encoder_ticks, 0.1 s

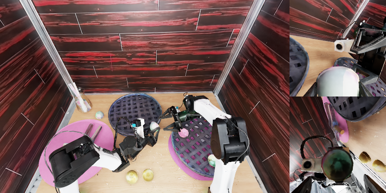R joints 6 114 89 -72 -70 15, 335 -102 177, -15 93 -35, -33 -38 -86, 77. L joints -53 107 38 69 -13 -29, 319 -54 159, 77 -64 0, -56 -66 50, 58. Camera -75 -27 796, 70 3 -71, 2 -100 -3
2121,3343,3058,1227,1254,2218,77,1449,3263,2479,2835,1898,1714,58

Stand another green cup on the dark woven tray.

2151,3316,3017,1355,1257,2341,76,1449,3263,2479,2835,1898,1714,58
